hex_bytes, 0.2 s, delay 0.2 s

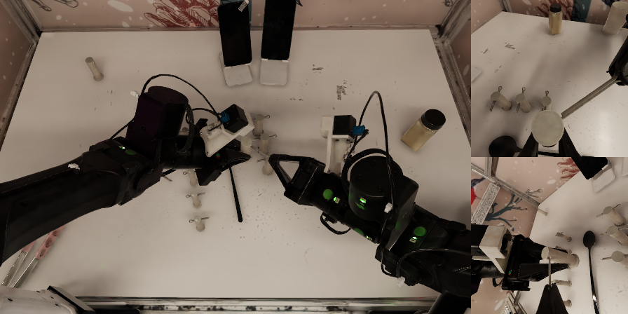R 66 511 246, -69 31 65, 56 80 21, 3. L 9 564 289, 82 51 25, 29 0 -96, 19. Camera 700, -1 90 44, 100 1 0

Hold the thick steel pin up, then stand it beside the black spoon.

800800818800800800FFF800800800800800800FFF
